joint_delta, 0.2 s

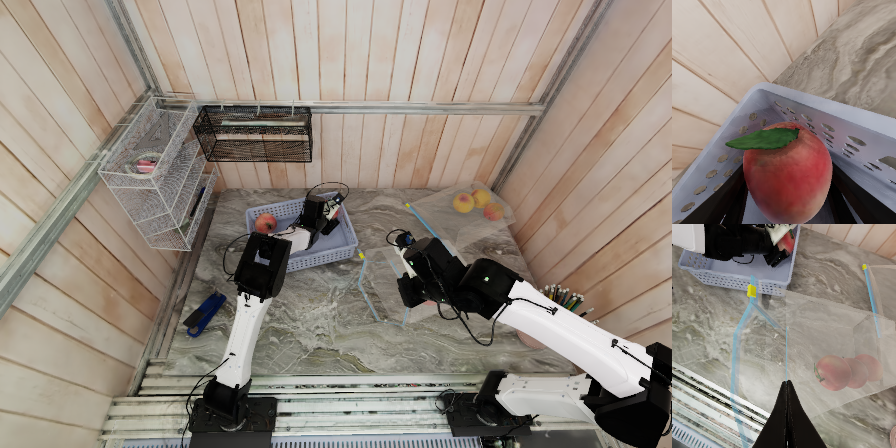R joints 49 70 69 -56 15 19, 233 -105 235, 53 23 -82, 41 -91 1, 1. L joints -19 145 102 12 0 30, 628 84 37, 82 -28 -50, -53 -73 -44, 72. Camera -117 72 882, 63 -2 -77, -2 -100 1

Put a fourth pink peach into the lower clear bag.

R500500500500500500499 L499479474543500499496
